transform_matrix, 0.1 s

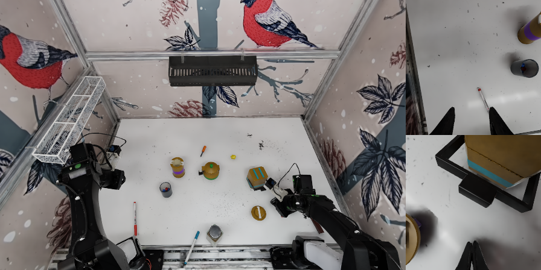R 209 -257 20, 36 33 -87, 69 -72 1, 0. L 243 374 192, 42 -7 -91, -17 -98 0, 40. Camera -119 49 883, 64 0 -77, -1 -100 -1
right matrix: 0.631 0.689 0.356 0.209 0.605 -0.725 0.331 -0.257 0.486 0.006 -0.874 0.020; gripper: 0.000
left matrix: 0.892 -0.175 0.416 0.243 -0.160 -0.985 -0.069 0.374 0.422 -0.005 -0.907 0.192; gripper: 0.040

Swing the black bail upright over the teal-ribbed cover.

right matrix: 0.628 0.697 0.346 0.205 0.604 -0.717 0.347 -0.254 0.490 -0.009 -0.871 0.015
left matrix: 0.892 -0.175 0.416 0.243 -0.161 -0.985 -0.069 0.374 0.422 -0.005 -0.907 0.192
